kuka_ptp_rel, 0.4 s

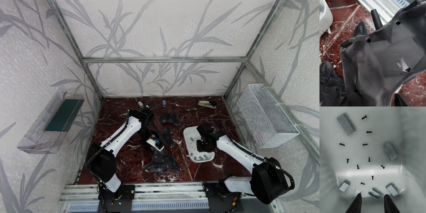R joints 22 79 48 -52 4 26, 224 -220 70, 14 0 -99, -7 -100 -1, 27. L joints -29 97 85 -84 32 105, 197 87 177, -35 -41 -84, -73 68 -2, 53. Camera -82 64 912, 62 -2 -79, -2 -100 0

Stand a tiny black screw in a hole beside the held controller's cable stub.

R: PTP_REL {A1 -0.26, A2 1.63, A3 -3.43, A4 5.48, A5 -0.12, A6 -0.43}
R: GRIP(26.3)
L: PTP_REL {A1 0.03, A2 0.02, A3 0.17, A4 -0.14, A5 0.29, A6 0.02}
L: GRIP(12.1)
